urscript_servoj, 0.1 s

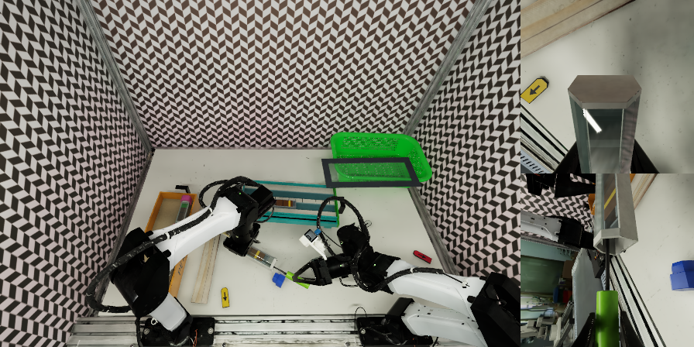R joints 40 66 18 13 -54 38, 115 -30 130, -15 93 -34, 43 -25 -87, 18. L joints -43 90 71 -71 -3 -105, 205 128 128, 3 4 -100, 88 -48 0, 37. Camera -129 80 883, 63 -1 -77, -1 -100 1
servoj([0.6934, 1.1485, 0.3152, 0.2344, -0.9351, 0.6553]) # right
rq_move(207) # right
servoj([-0.7470, 1.5666, 1.2378, -1.2427, -0.0440, -1.8323]) # left
rq_move(154) # left

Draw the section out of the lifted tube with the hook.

servoj([0.6986, 1.1477, 0.3060, 0.2034, -0.9520, 0.6597]) # right
rq_move(250) # right
servoj([-0.6729, 1.5350, 1.2046, -1.2471, -0.0881, -1.7418]) # left
rq_move(187) # left
